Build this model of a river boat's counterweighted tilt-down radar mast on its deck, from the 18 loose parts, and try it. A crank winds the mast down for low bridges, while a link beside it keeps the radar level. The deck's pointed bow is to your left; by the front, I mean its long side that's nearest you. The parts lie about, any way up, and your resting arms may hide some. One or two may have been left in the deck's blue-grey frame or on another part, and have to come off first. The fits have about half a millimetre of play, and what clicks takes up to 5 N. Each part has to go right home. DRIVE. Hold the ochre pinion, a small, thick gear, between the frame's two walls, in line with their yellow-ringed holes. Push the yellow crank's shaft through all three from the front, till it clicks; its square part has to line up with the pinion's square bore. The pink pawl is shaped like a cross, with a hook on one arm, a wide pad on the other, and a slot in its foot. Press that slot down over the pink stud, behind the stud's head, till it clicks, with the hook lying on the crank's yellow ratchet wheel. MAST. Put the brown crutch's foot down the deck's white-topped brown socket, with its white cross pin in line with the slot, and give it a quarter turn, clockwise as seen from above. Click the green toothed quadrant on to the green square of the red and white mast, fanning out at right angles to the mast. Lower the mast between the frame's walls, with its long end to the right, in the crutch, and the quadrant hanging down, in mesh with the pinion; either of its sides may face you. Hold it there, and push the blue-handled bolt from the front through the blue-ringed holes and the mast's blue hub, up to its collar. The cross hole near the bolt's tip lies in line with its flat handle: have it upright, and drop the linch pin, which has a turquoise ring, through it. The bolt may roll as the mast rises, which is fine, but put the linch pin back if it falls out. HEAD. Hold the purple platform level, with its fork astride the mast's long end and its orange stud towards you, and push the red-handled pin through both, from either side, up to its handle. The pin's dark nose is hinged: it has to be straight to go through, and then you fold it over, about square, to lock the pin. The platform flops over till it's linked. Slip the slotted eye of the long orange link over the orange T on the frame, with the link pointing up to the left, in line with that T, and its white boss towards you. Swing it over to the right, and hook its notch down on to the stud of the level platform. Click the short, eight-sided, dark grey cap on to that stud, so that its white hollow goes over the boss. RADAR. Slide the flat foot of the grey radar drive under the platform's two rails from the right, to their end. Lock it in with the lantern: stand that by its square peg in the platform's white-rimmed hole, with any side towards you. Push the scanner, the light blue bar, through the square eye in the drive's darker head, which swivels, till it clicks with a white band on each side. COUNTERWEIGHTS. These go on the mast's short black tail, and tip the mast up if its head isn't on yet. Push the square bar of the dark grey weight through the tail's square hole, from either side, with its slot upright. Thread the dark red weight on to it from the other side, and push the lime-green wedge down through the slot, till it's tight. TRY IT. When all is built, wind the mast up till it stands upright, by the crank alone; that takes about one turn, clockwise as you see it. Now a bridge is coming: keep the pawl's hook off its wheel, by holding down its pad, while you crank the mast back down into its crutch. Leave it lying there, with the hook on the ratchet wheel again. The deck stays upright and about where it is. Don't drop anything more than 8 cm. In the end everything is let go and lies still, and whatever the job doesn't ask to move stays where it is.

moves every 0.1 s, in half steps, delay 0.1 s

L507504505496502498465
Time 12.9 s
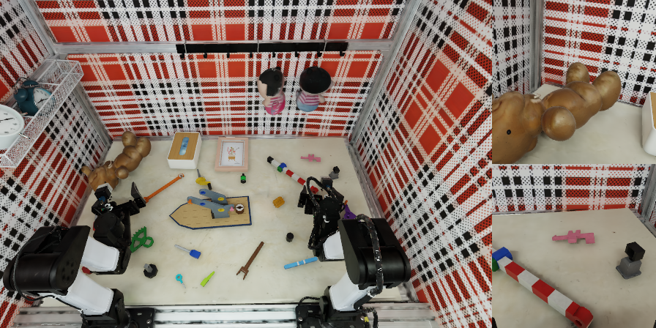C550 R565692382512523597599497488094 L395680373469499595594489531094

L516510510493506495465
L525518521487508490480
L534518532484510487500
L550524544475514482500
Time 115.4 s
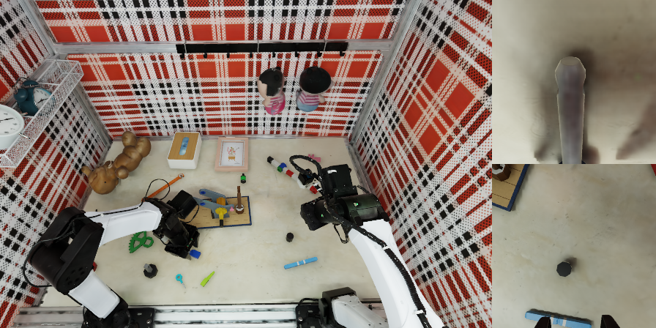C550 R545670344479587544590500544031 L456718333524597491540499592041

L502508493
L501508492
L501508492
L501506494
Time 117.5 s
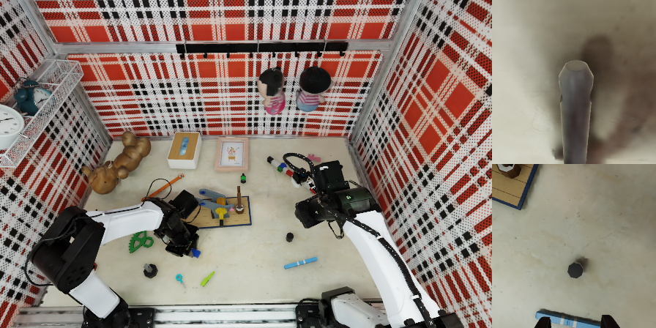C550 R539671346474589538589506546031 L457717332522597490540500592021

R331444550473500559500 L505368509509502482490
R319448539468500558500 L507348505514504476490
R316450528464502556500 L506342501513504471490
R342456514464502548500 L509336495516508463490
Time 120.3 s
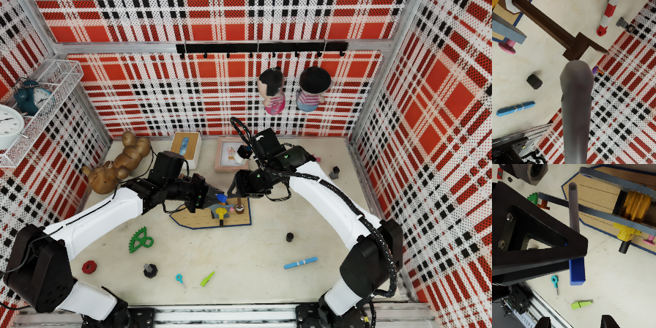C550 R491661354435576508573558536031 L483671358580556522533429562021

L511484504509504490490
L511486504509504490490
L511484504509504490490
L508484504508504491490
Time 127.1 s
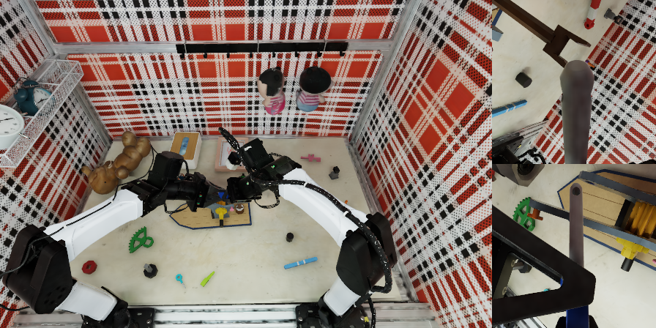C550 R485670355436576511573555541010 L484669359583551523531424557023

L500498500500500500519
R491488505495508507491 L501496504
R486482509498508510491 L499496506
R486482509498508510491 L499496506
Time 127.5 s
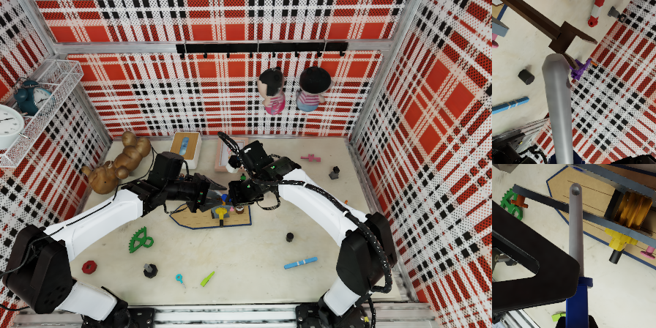C550 R487672354440579510575551543010 L484669358583551522531425559042

R486482509498508510491 L499496506
R488484507499506508491 L499496506
R490486503501502507491 L501496504
R491488502 L501496504
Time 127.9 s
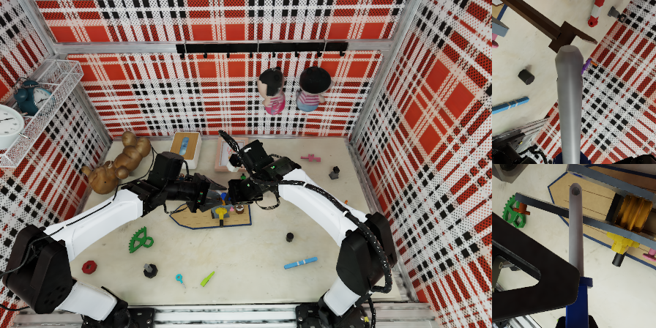C550 R486672355439578511575553539010 L484669358583551522531425559042

R494490499 L499496506
R497492500 L499496506
R497494500 L501498504
R500494500 L501498502
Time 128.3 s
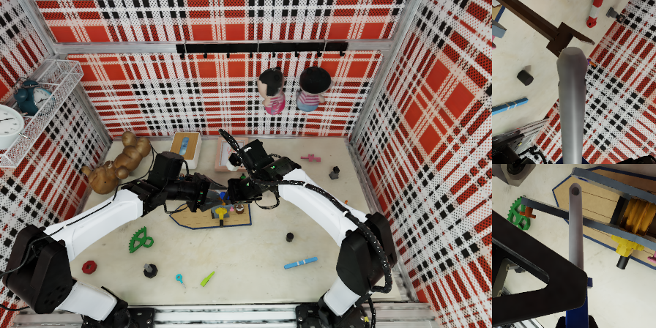C550 R485671355437577511574554539010 L484669358583551522531425558042

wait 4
R505494491
R509488482503502500491
R514482467
R523476452504506499491
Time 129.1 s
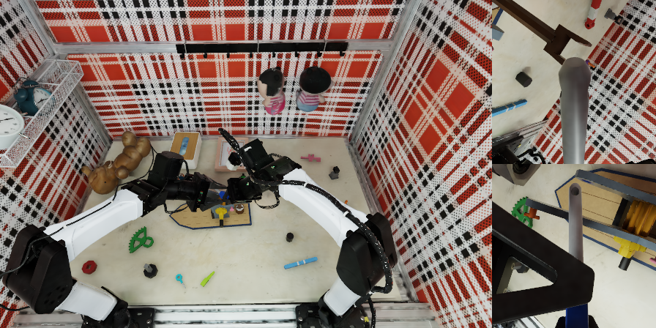C550 R485669354437576512573555540010 L484669359583551523530424558042

R534480441503510497491
R541490437503514495491
R547500435502516493491
R551508437501518492491
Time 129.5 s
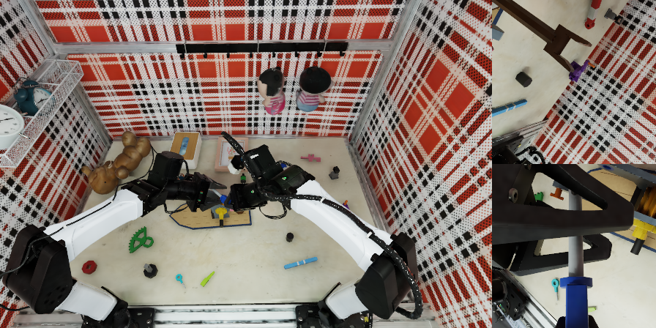C550 R488662344434574517572555542010 L484669359583551523530424558042

R554516440499522493491
R557520440498524491491
R564532436498528491491 L486492499
R573538434501532492491 L472486497
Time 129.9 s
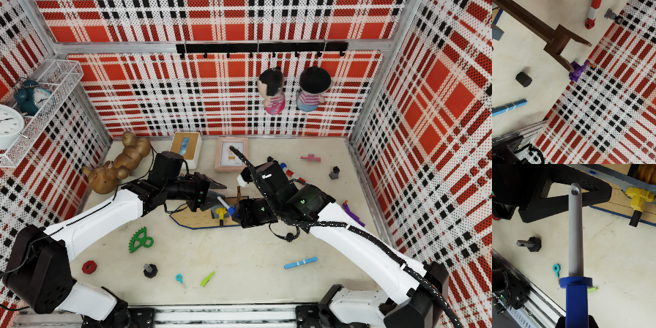C550 R494661332435573522574554540010 L484669359583551523530424558042

R583558437500540490491 L444474489507502505500
R588568443498548491491 L422466481510504509500
R585582461497554490491 L401478478533512530500
R580590478497558487491 L393496477551518549500
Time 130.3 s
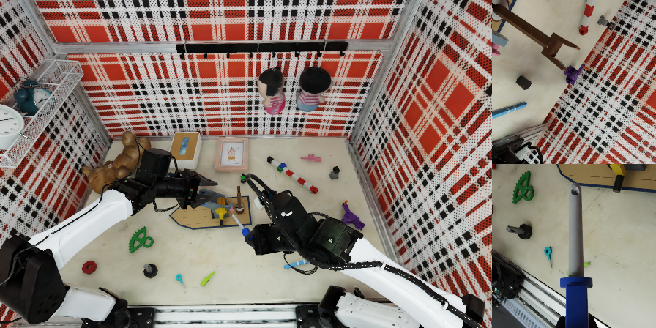C550 R505668319438573530579554531010 L474662359581551529532421552042

R565596500496564480491 L382522473564530571500
R556598514498566476491 L372542471570534587500
R531606531502572462491 L364548465569544599500
R516612544509578451491 L361550457565550607500
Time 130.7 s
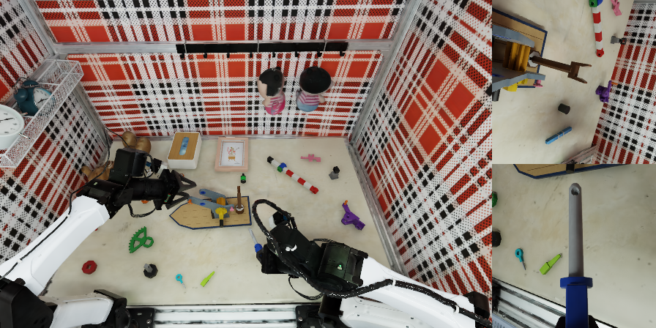C550 R511680315453579540588547511010 L457661356566563542562424517042

R487622553519574438491 L360552444555558613500
R466618559530568436491 L361552436545562616500
R452602561537554448491 L373552431528560609500
R448594556539540460491 L386550431518558600500
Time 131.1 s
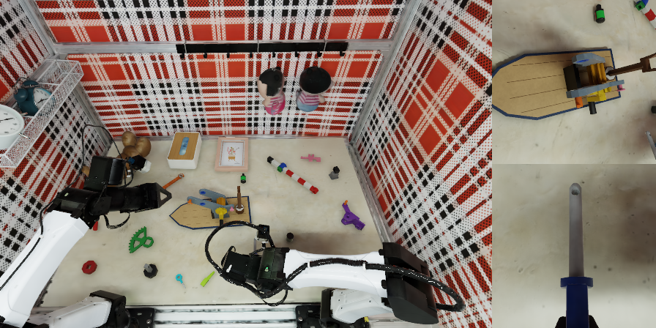C550 R504705319500588548599507487010 L437663350541576551591465480042

R473572546535528476491 L412548441506548579500
R496560532528518484491 L432544450497538562500
R515532524522512492491 L457540463492524540500
R519518520520508493491 L474538475489516525500
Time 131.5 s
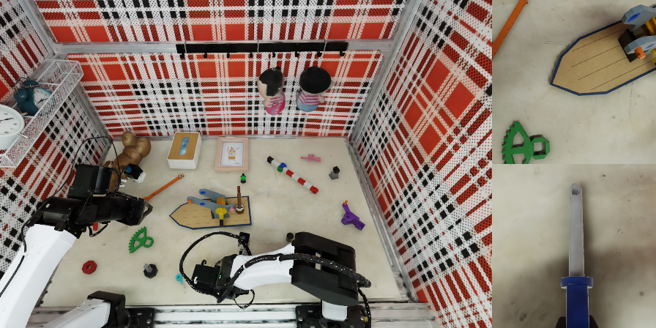C550 R497716322511583554598501478010 L427665344525582551592497461042

R525508518516506492491 L483532480489508515500
R531506516515504487491 L487530485488504510500
R537504513514504486491 L490530485488502507500
R539504512513504484491 L491528486488502505500
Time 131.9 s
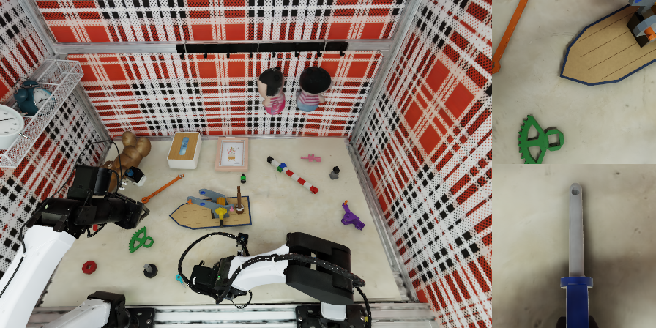C550 R495717323509583556597505477010 L426665343522584550591501458042

R540504511513504484491 L494524489490500503500
R541506512512504483491 L496516493494500502500
R537504511510504484491 L500510497
R528502508508502488491 L502506499
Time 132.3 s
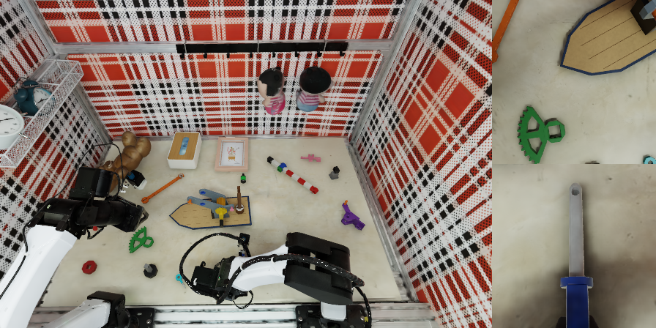C550 R498718324512581558597503476010 L425668341521586547591501458042

R518498506506502492491
R510498502
R503498500
hold
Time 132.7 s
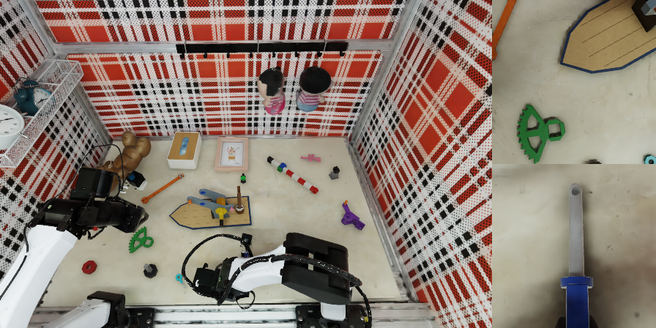C550 R501717325516578560597499475010 L425669341521586546591501458042

hold
hold
R496500498
R496500498
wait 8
R497504500
R497506500
R497510500
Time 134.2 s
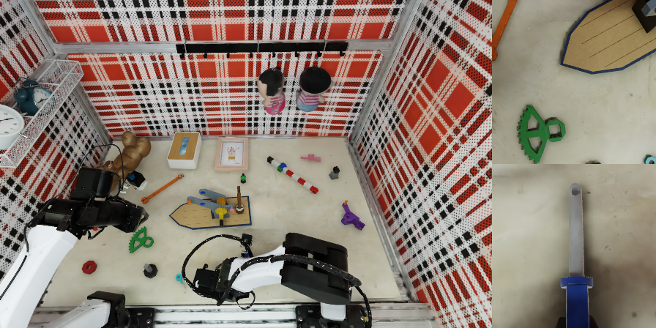C550 R501718324517578560597498475010 L425669341521586547591501458042

R496512501
R496510501
R496506501
R497504500
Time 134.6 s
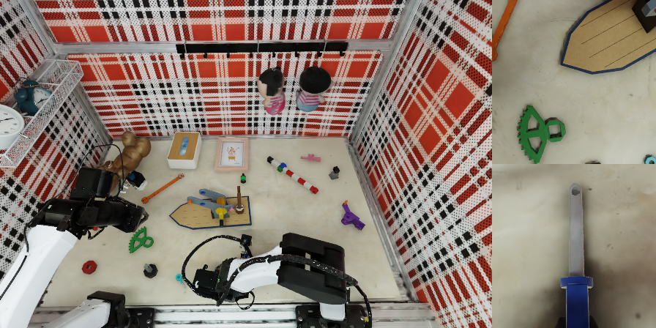C550 R501719324517578560597498475010 L425669341521586547591501458042

hold
hold
hold
hold
hold
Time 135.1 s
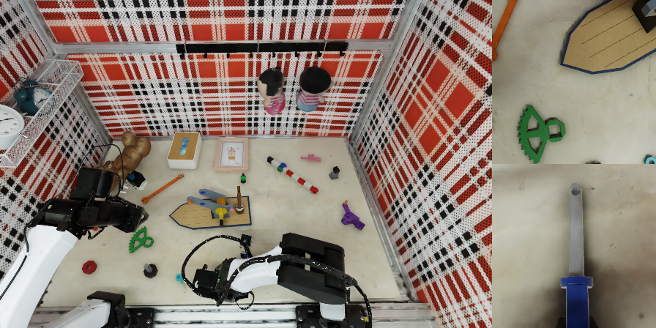C550 R500719324516578560597499475010 L425669341521586547591501458042

R502504499
R504504499
R504502499
R504502499
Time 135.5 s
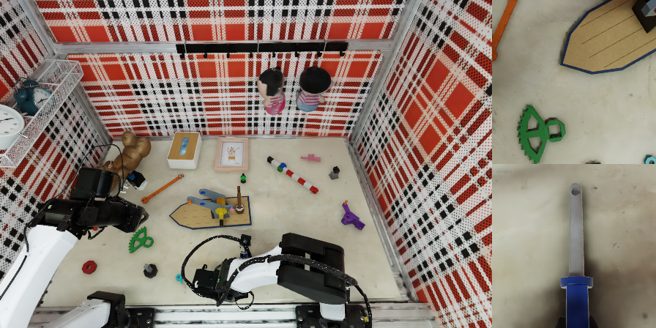C550 R500719324516578560597499475010 L425669341521586547591501458042

R504502499
R504502499
R504502499
hold
R500500500500500500514
R499500498500500500514
R499500498500500500512
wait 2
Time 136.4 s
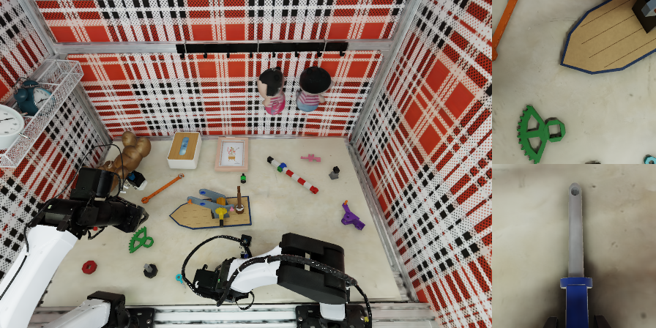C550 R500719324516578560597499475023 L425669341521586547591501458042

hold
R498492494
R497486490
R495474481
R490462475
R487446472498500507500
R488434473496502508500
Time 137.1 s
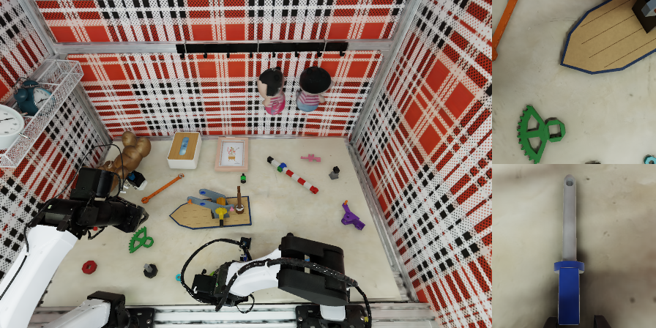C550 R500718321517578560597497476023 L425669341521586547591501458042

R510422500487498519500
R525418524478494526500
R543416558473478533500
R548424580471462534500
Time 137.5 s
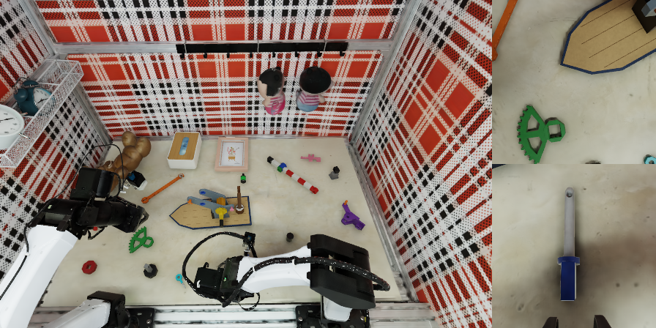C550 R504705323507584553597507475023 L425669341521586547591501458042

R535432593484440531500
R518432600497422531500
R507432611515410524511
R503426625528404518511
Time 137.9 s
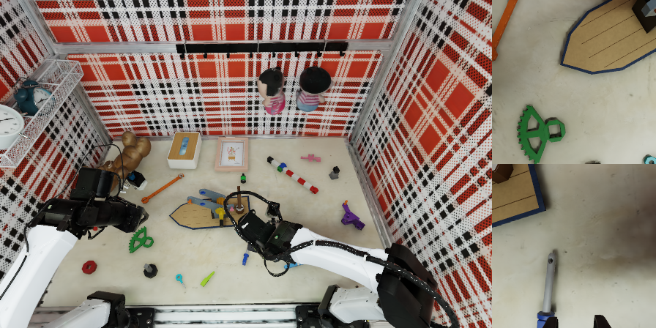C550 R515698338489589545597518487025 L425669341521586547591501458042

R504430637539402509507
R508428647548404504500
R515434659552410501500
R526440666556414498500
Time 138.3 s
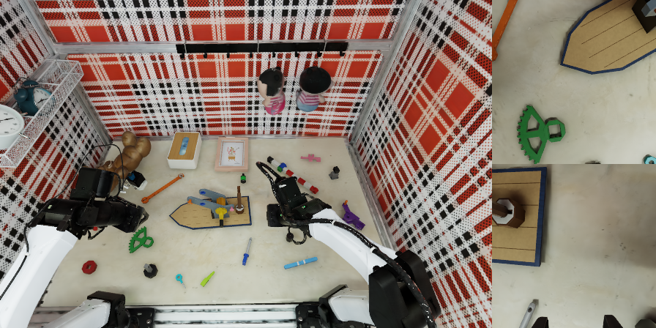C550 R524694358472585544596520520034 L425669341521586547591501458042

R542456660554422497500
R552468657553430495500
R563486645550436495500
R572498637549442496500
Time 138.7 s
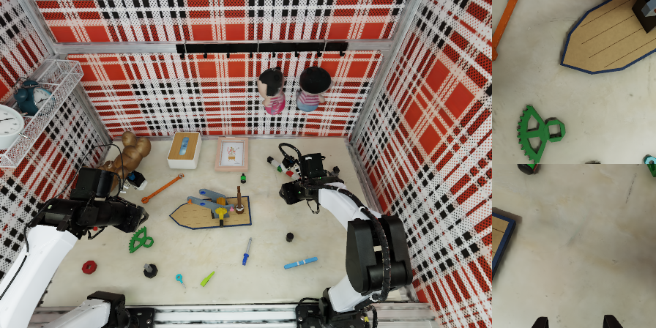C550 R538696384462580546586512550034 L425669341521586547591501458042

R579514624544448497500
R582524614543454498500
R567522593537460501500
R550518576533466502500
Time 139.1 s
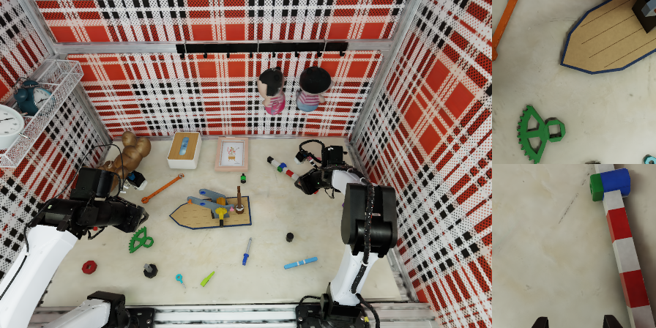C550 R553706398456577546578507563034 L425669341521586547591501458042

R526500556528472503500
R511490545527478504500
R500478534522484505500
R496472529521488503500
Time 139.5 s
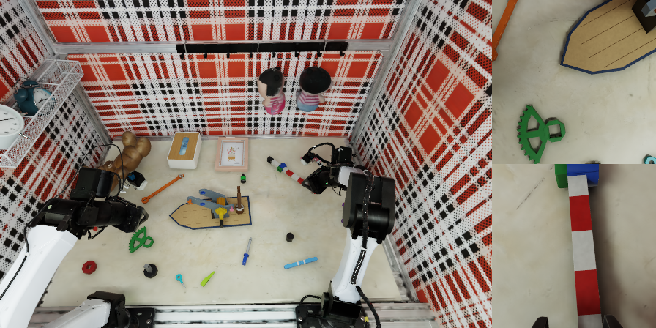C550 R559712403452575545571503570034 L425669341521586547591501458042

R495468528519490505500
R496468527519492505500
R495468525517492504500
R495470525517492504500
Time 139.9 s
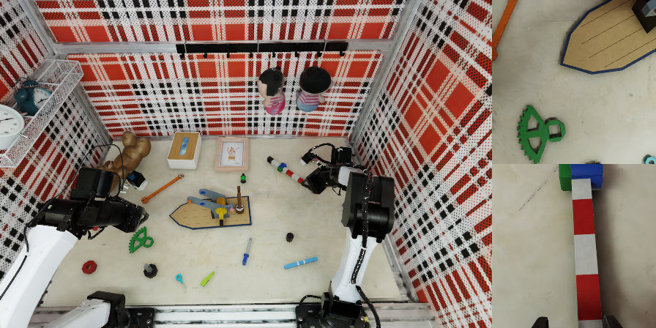C550 R558712404451574546570502571034 L425669341521586547591501458042

R498474523514494504500
R499482514510496502500
R501494504
hold
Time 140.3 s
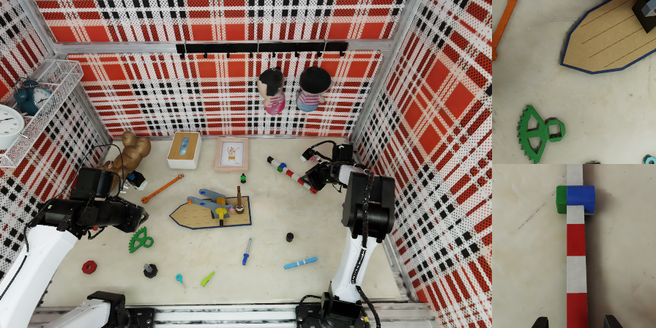C550 R558708406449570549568499573034 L425669341521586547591501458042

hold
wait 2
R489512506
R480522514
R469540526
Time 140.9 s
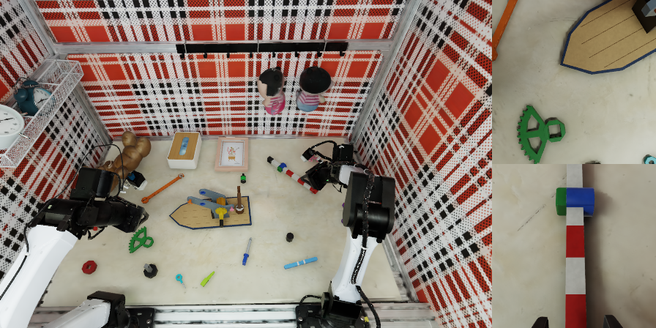C550 R558708407448570549568498573034 L425669341521586547591501458042

R458550535
R457548539
R464540541
R478526534
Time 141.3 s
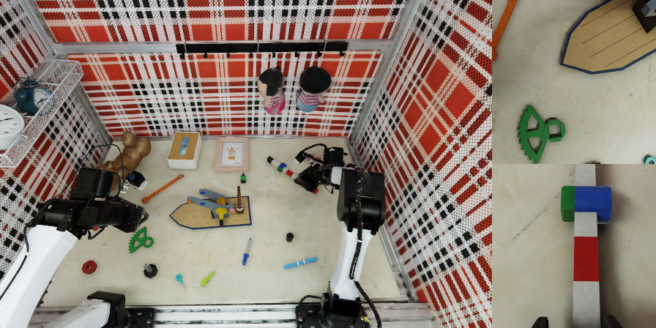C550 R551718411446570547566500575034 L425669341521586547591501458042

R487516529503506497500
R495506519502506499500
R499504514
R498502510
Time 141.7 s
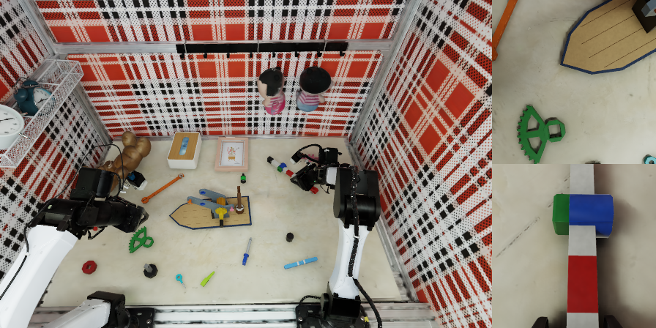C550 R550719414447569548567499575034 L425669341521586547591501458042

R497502505
R497504505
R498504504
R497504503
